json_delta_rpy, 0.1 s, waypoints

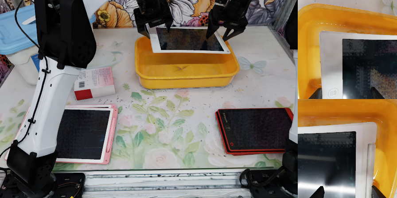R 446 -192 141, 14 25 -96, 6 -97 -25, 60. L 434 7 167, 28 -25 -93, 8 -96 28, 61. Camera -196 42 547, 67 0 -75, -1 -100 -1

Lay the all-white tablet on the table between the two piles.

{"right": {"position": {"x": -39.4, "y": 40.6, "z": 20.0}, "rotation": {"roll": 5.5, "pitch": -1.0, "yaw": 2.5}, "grip": 0.64}, "left": {"position": {"x": -30.3, "y": -19.6, "z": 0.0}, "rotation": {"roll": -5.7, "pitch": -1.0, "yaw": -3.8}}}
